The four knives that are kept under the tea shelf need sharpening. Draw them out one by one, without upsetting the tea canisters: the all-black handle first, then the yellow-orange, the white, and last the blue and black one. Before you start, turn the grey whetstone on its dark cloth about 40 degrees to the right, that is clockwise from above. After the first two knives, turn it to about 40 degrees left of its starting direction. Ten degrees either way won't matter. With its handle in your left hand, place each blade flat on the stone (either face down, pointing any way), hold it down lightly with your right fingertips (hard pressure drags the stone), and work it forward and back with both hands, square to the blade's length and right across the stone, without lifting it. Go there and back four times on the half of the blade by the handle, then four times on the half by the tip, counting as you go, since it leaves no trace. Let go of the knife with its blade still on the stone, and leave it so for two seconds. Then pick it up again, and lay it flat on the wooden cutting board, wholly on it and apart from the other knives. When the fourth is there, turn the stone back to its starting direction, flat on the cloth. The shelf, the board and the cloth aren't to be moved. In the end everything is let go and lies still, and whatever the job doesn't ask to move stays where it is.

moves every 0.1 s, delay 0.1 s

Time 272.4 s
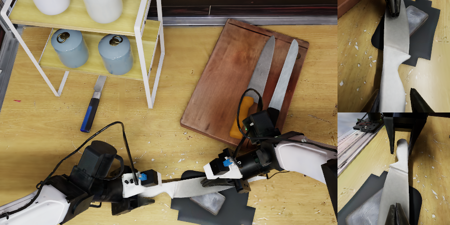C564 R517709300417549474473506596000 L485707292572569511515501401039

R497500501
R497500501
R497500501
R497500501
R498500500
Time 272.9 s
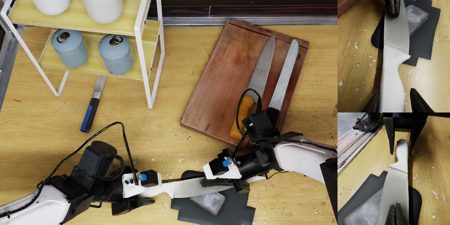C564 R517709300417549474473505596000 L485707292572569511515501401039

hold
hold
hold
hold
R504505496502498497500 L500501499
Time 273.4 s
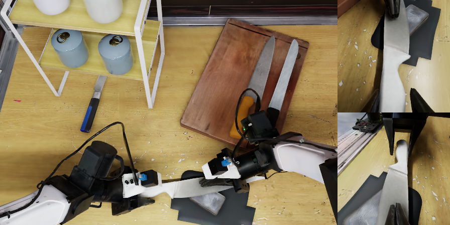C564 R516709300417549474473505596000 L485707292572569511514501401039

R508509492502496494500 L501500497500502501490
R512507478502490496500 L504499489500507500490
R515503464501484498500 L507499481500512499490
R514501465501484499500 L508498482499512498490
R514501458501481498500 L510497476499515497490
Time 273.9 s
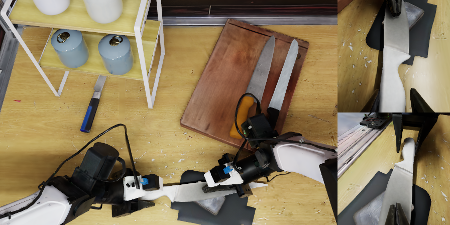C564 R519710294421551467463504593000 L486708289571570508508503400039

R515502453501478496500 L512497470498517497490
R513502460501481496500 L512496473498515497490
R506502487501493497500 L507496486497506497490
R498503513501506498500 L502495501497498497490
R494501532500515499500 L498494512497491497490
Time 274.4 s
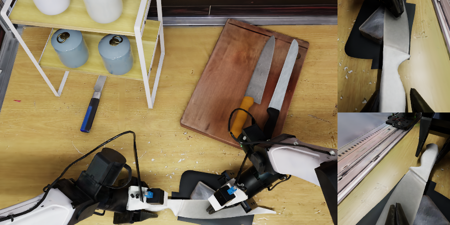C564 R520710285427552455450505586000 L488708284572570500496504400039

R491500544501520500500 L496494520497487498490
R493500540501518500500 L496494521498487498490
R492500543502519499500 L494494525499485498490
R491500545501520498500 L493493528500484498490
R492501542501519497500 L493494527500484498490
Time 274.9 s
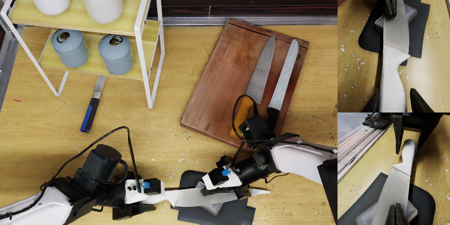C564 R517710296420551469467505594000 L486708289571570507509501400039

R501501515501507498500 L499494513501493498490
R508502489501495499500 L504495500500502498490
R511502479500491499500 L505495494500506497490
R515501466499486499500 L508495486500510497490
R518500458499482499500 L511495479500515497490
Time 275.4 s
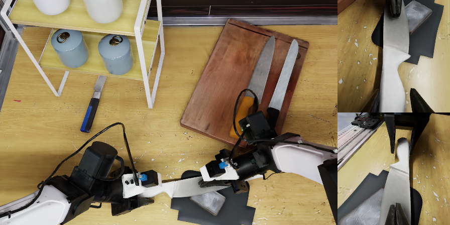C564 R516710298419551472469503595000 L485708292570570511514502401039

R517501463499485499500 L511496479499514497490
R517501460500482497500 L512495474499516497490
R517502456501479496500 L513495470498517496490
R514502462501481496500 L511495474498515497490
R506502488501494497500 L507495488497506497490
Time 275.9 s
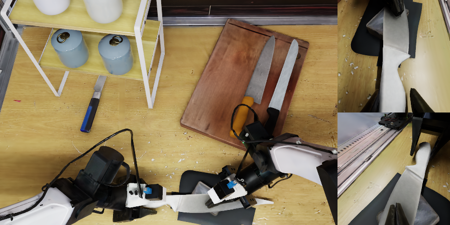C564 R520710284427552455450504586000 L488708284572570500497504400039

R498502514501506498500 L503494502497498497490
R493501533500515499500 L499493514497491497490
R490500545501520500500 L496493521498487497490
R492500543502519500500 L496493522499487497490
R492500546502520499500 L495493526500485498490
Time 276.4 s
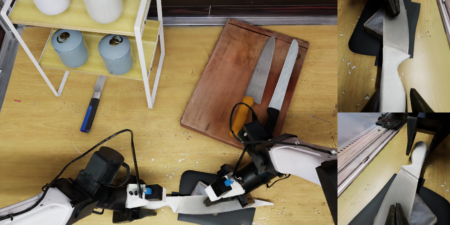C564 R518710292422551464461505592000 L486708287571570504504502400039

R491500547502521498500 L494493528500484498490
R492500543502519497500 L494493527500484498490
R500501516501507498500 L499493514500493497490
R508502490501495499500 L504494500501502497490
R510502480500491499500 L505494496501505497490
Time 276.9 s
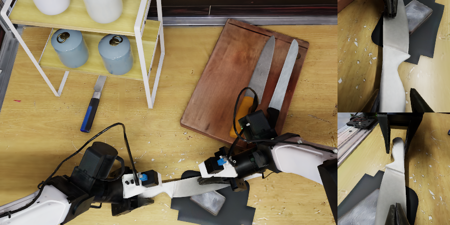C564 R516710302418552476474504596000 L485708292570570512516501401039

R514501468500486499500 L508495487500510497490
R518500459499483499500 L511495480500514496490
R517500464499485498500 L511495479499514496490
R517501460500482497500 L512495474499516496490
R517502456502478496500 L513495469498518496490
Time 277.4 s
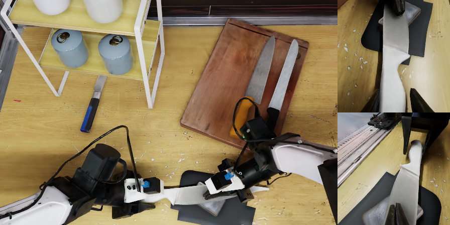C564 R519710292422551464460504592000 L486708289571570507506503400039

R514501463502481496500 L512495473498515496490
R505502489501494497500 L507494487497507497490
R497502515501507498500 L503494501497498497490
R493501534501515499500 L499493513497492497490
R490500546501520500500 L496493521497487497490
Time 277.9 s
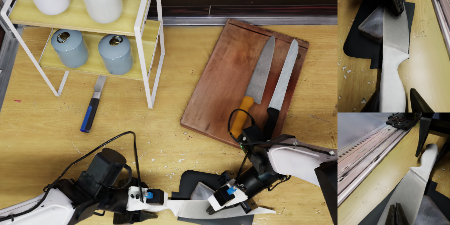C564 R519710285426551456452506588000 L488708284571570500497503400039

R493500542502518500500 L496493522498487497490
R492500545502519499500 L496492525499485497490
R490500548502521498500 L495492528500484498490
R491500544502519497500 L495493527500484498490
R500501517502507498500 L499493514501493497490
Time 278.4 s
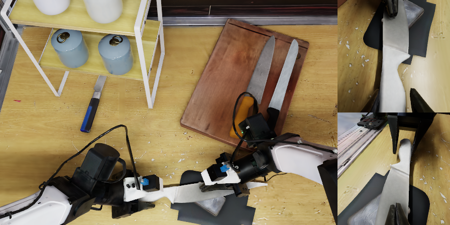C564 R516710300418552474473505596000 L485708291570570511514501401039

R508502490501496499500 L504494501501502497490
R510502482500492499500 L505494496501505497490
R514501469500487499500 L508494488501510497490
R518501460499483499500 L511494480500514496490
R516500465499485499500 L510495481499513496490
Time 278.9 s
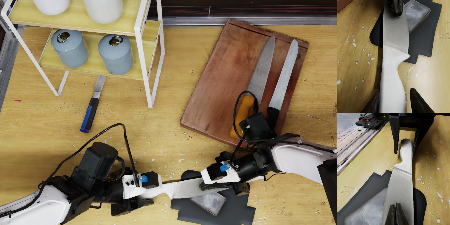C564 R517710297419551470467503594000 L485708291570570511513502401039

R517501461500482497500 L512495475499516496490
R517502457501479496500 L514495471498517496490
R514502464501483496500 L512495474498515496490
R505502491501495497500 L507494488497506497490
R498502515501507498500 L503494501497498497490
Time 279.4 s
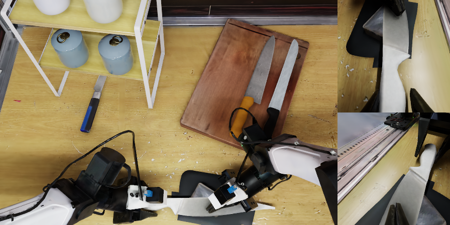C564 R520710284427552454449504586000 L488709284571570500497503400039

R496502520501509498500 L502493504497497497490
R494501527502512499500 L501493509498494497490
R496501529502512499500 L499493513498492497490
R497501531502513499500 L498493516499491497490
R497501528502512499500 L499493516499491497490
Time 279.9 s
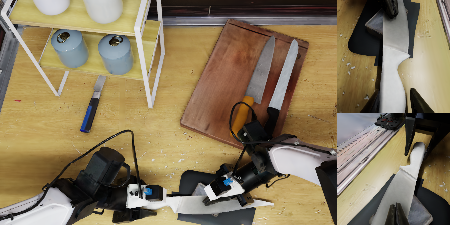C564 R518710290423551462458505591000 L487708285571570502501502400039

R498501524502510498500 L500493514500492497490
R499501520501508498500 L501493512500493497490
R501501515501506498500 L502493510500495497490
R501501513501506499500 L500494511501495498490
R500501513501505499500 L498495511501495498490
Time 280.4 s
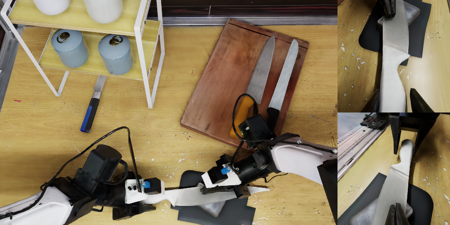C564 R517710296420551469467505594000 L486708288571570507508501400039

R500500513501505499500 L497495512501494499490
R500500513501506499500 L496496513500494499490
R500500511501505499500 L496496511500494499490
R501500509501504499500 L497496509500495499490
R502500506 L499496507500496499490
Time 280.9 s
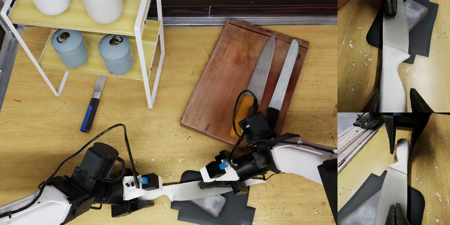C564 R516710299418551473471505596000 L485708291570570510512502401039

R503500504 L500496506500497499490
R503500504 L500496506500497499490
R503500504 L500496506500497499490
R503500503 L500496505
R502500502 L501496505
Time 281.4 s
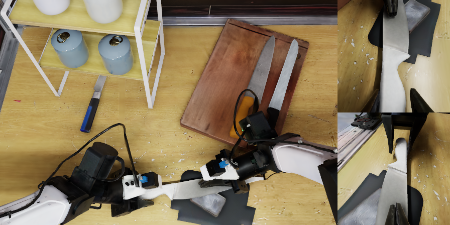C564 R516710301418551475473505596000 L485708291570570511514501401039

L501497504
L501497503
L501496503
L501497503
L502497502
L502497502
L502497502
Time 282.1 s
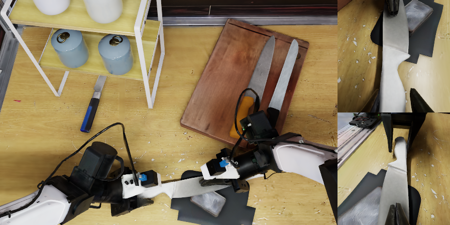C564 R517710301418552475474504596000 L485708292570570511516500401039

L502497502
L502497502
L502497501
L502497501
L502497500
L502497500
L502497500
L502498500
L502498500
L502498500
L502498500
L501498501
L501498501
L501498501
R500492499 L501498500
R500484499 L501498500
R500485500
R498489503 L500501498
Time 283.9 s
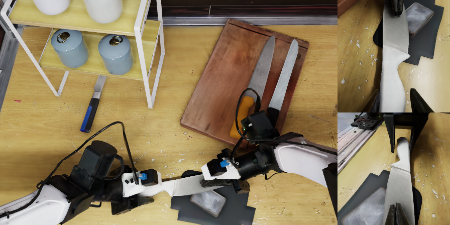C564 R517707299419552475474506596000 L485706293571569513516503401039

R497494505 L498505496
R497495506 L498506496
R497495507 L498506496
R497495507 L498506496
R497495507 L498506496
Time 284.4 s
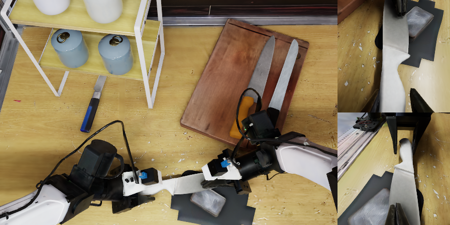C564 R517707299419552474474507596000 L486706293571569514516503401039

R498496506 L497506496497500502490
R498497504 L497506496497500502490
R499498502 L497507496497500503490
R499499502 L497506496498500502490
R499499502 L497505497
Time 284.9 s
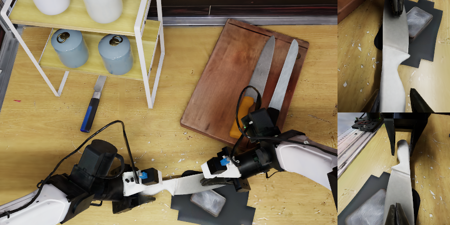C564 R517706300419552475474506596000 L486707293572569513515502401039

R499499502 L497503498
L497503497
L498503497
L498502498
L498502499
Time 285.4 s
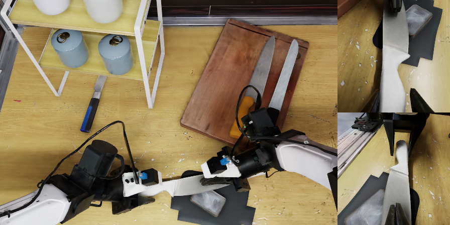C564 R517706301419552475474505596000 L485707293571569512515501401039

L498502499
hold
hold
hold
hold
